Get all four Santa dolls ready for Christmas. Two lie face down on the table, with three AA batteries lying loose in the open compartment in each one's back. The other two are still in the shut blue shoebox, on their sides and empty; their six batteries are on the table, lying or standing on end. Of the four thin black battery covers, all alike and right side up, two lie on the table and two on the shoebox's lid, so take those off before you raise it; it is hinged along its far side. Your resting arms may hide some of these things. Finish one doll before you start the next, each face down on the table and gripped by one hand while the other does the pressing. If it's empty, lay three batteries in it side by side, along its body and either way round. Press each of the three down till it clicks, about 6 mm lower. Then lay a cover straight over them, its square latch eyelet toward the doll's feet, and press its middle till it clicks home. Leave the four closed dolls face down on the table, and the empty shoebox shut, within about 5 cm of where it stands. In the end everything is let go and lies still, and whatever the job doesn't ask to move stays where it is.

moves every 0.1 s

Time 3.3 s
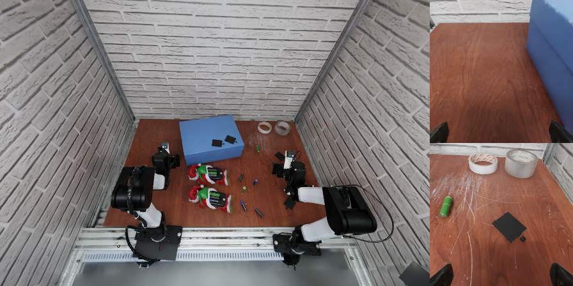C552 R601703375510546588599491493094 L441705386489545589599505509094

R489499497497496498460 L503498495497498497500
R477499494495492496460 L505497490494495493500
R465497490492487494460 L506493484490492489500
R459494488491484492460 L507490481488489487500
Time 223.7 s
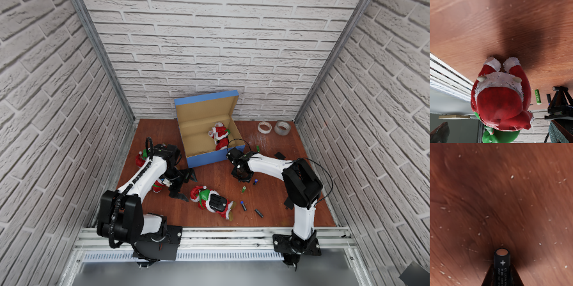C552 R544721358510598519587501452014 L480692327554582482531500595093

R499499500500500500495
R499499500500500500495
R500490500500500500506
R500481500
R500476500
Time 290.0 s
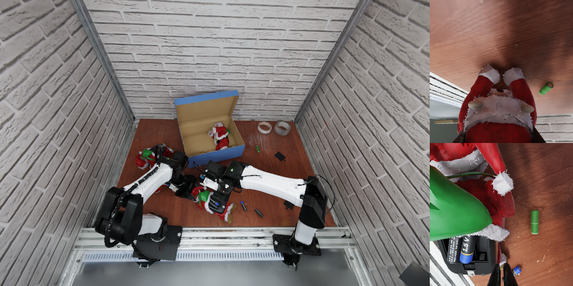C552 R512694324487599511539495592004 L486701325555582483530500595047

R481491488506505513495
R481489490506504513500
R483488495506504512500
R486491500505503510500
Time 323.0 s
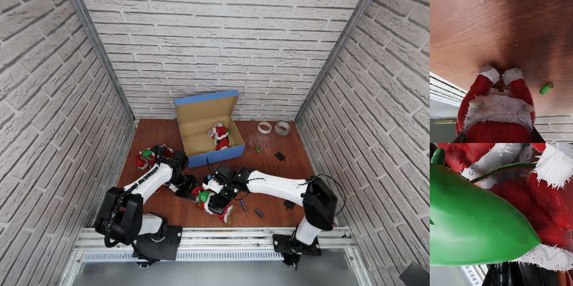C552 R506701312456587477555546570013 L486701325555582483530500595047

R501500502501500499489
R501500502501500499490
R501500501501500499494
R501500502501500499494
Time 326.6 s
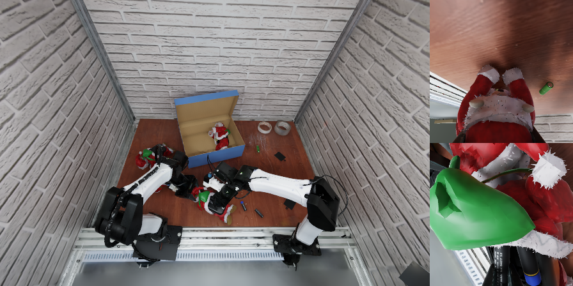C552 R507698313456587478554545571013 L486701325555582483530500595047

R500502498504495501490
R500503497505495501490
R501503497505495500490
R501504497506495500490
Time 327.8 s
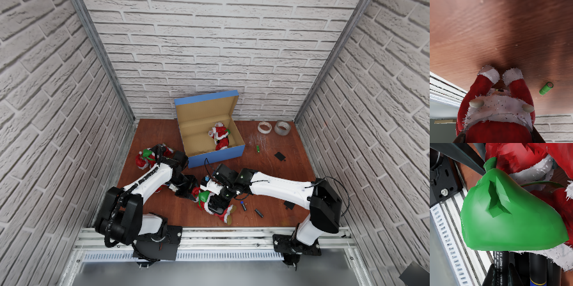C552 R505697312453587482540539583013 L486701325555582483530500595047

R504507499506495499490
R505507498506496499490
R506508498506496498490
R506507498505497498490
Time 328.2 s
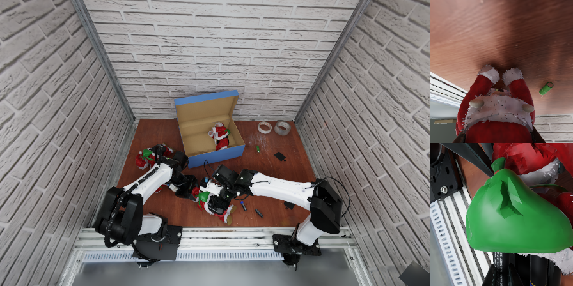C552 R505698312453587484536536586013 L486701325555582483530500595047

R505506499504498498490
R505507499503499498490
R506507498502500498490
R506507498502500498490
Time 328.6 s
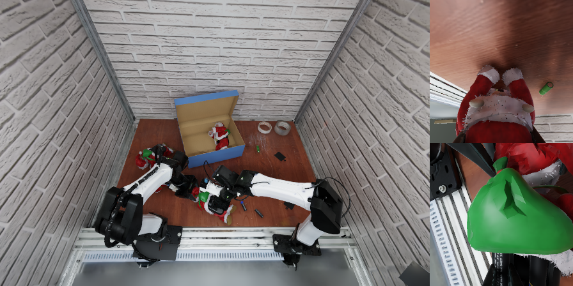C552 R505698312453587485535534587013 L486701325555582483530500595047

R505505499
R504504499
R502503500
R501502500
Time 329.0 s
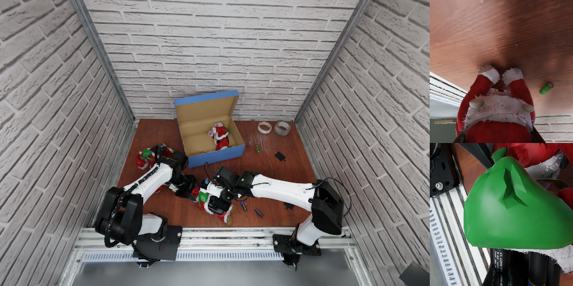C552 R506699312454587486535533588013 L486701325555582483530500595047

R501502500
R501502500
R501502500
R501502500
R501502500
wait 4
R503502500500501499506
R505503501
R505503500
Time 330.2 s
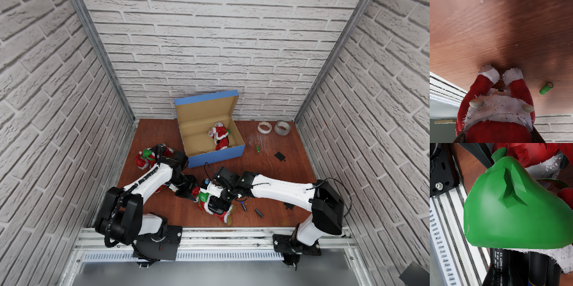C552 R506699312453587486535533588013 L486701325555582483530500595047

R505502500
R504502500
R505502500
R505502499499501498514
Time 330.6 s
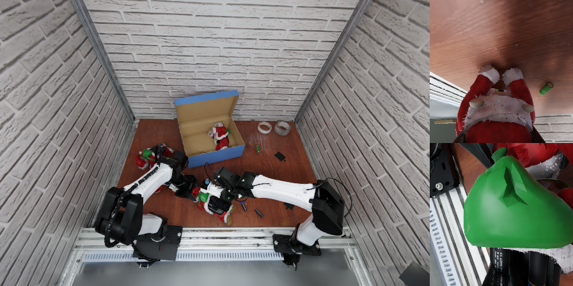C552 R506699312453587486535532588015 L486701325555582483530500595047

R504502499499501498507
R503501499
R499498501
R498497501
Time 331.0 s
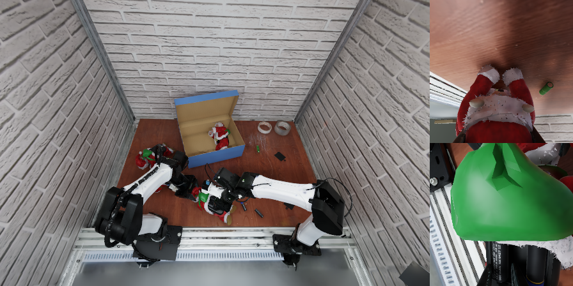C552 R507700312455588486536532588020 L486701325555582483530500595047

R498497500
R498497500
R498497500
R498497500
R502489500
R505481501
R511477512503499501500
R515477524507498501500
R517488536511497500513
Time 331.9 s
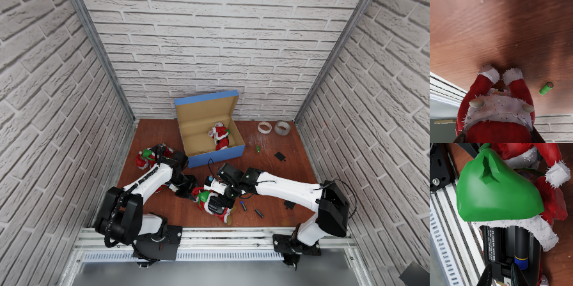C552 R511695315455589489537530588023 L486701325555582483530500595047

R516499541514496499513
R514506544517494498508
R509506534514495498500
R505513535514494499500
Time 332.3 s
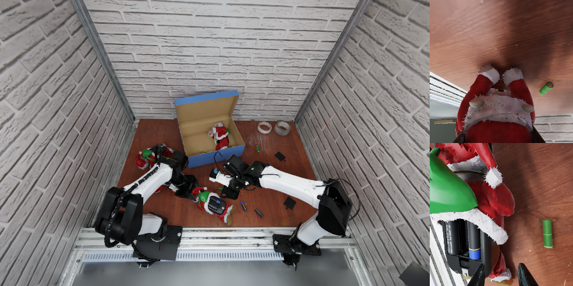C552 R516695326457590498536519592033 L486701325555582483530500595047

R503519537515495499500
R503525540515495498500
R504524532512496498500
R502525525510496498500
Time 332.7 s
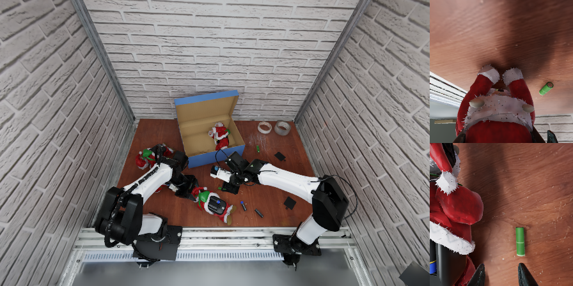C552 R517699336457590507533508594033 L486701325555582483530500595047

R501524519508497499500
R500525517507497499500
R500524515506498498500
R500521514505498499500
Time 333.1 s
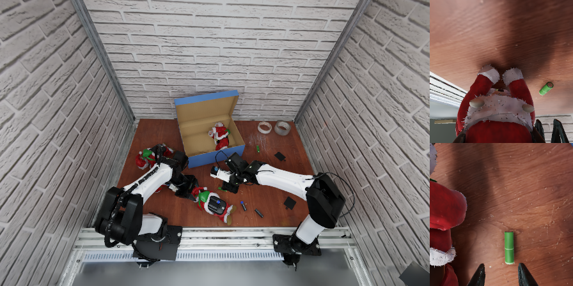C552 R517704339458590511531503595033 L486701325555582483530500595047

R500516511504499499500
R501516508503499499500
R500517506
R501520504
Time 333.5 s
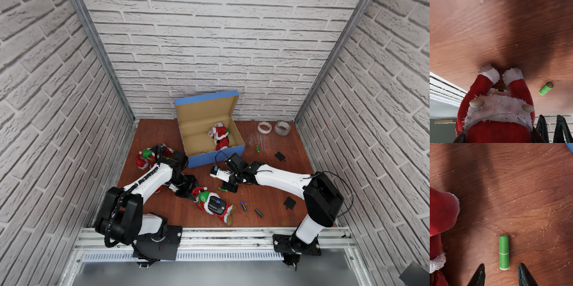C552 R517706341457590513531501595033 L486701325555582483530500595046

R501521503
R501519503
R501515504
R501512503
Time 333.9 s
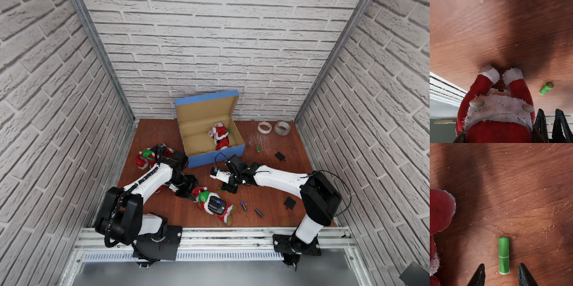C552 R517708341457590513531501595033 L486701325555582483530500595046

R501511503
R502511502
R502511502
R502510502
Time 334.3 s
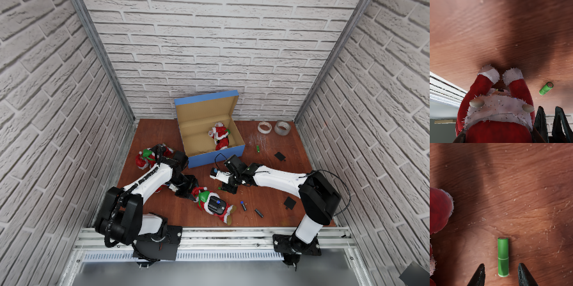C552 R517710341458590513530500595033 L486701325555582483530500595046

R501506502
R500502502
hold
hold
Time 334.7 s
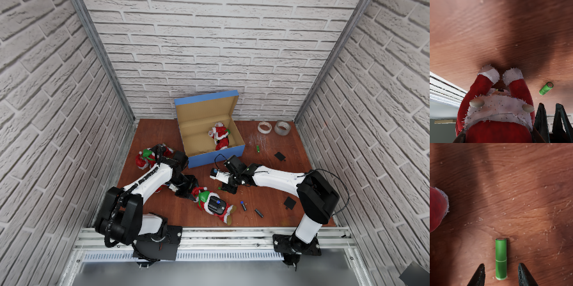C552 R517711342458590513530500595033 L486701325555582483530500595046

hold
hold
R501507499
R501513499
R501519499
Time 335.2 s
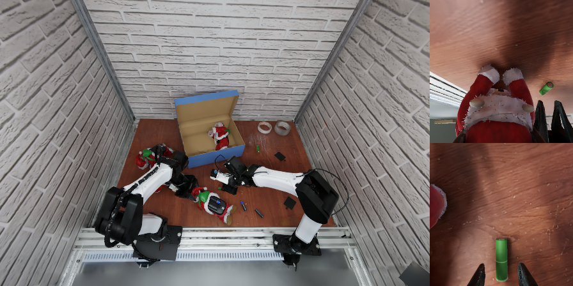C552 R518714341459590513530500595033 L486701325555582483530500595046

R499520501
R498516502
R497512503
R497506503
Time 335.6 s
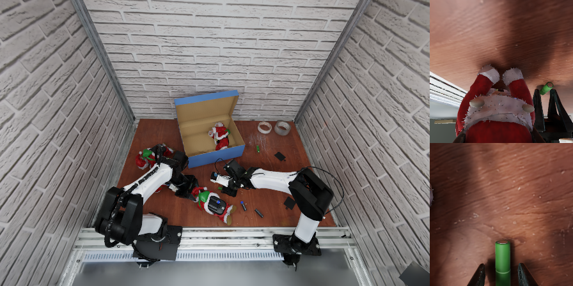C552 R518720341460591512530500595033 L486701325555582483530500595046

R497502503
R497499502501500501495
R498499501500500501495
R499499500500500501492
